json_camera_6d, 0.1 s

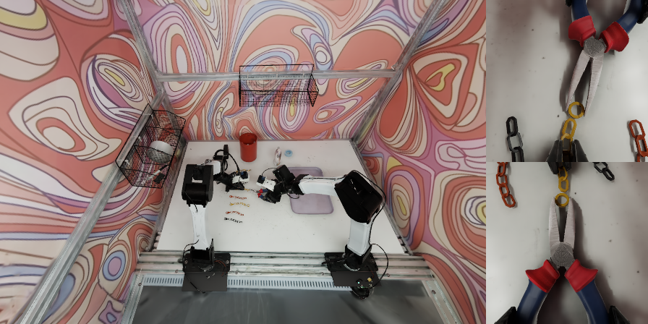R 124 169 958, -52 36 78, 36 -73 58, 67. L -4 142 998, 73 46 50, -6 77 -63, 9. Camera 880, -4 -63 -78
{"right": {"position": [0.124, 0.169, 0.958], "rotation": [-0.776, -0.579, -0.252, 0.361, -0.733, 0.576], "gripper": 0.067}, "left": {"position": [-0.004, 0.142, 0.998], "rotation": [0.680, -0.433, -0.592, -0.058, 0.773, -0.631], "gripper": 0.009}}

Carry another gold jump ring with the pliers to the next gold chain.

{"right": {"position": [0.124, 0.169, 0.958], "rotation": [-0.776, -0.579, -0.252, 0.359, -0.733, 0.578], "gripper": 0.080}, "left": {"position": [-0.004, 0.142, 0.998], "rotation": [0.680, -0.433, -0.592, -0.058, 0.773, -0.632], "gripper": 0.005}}
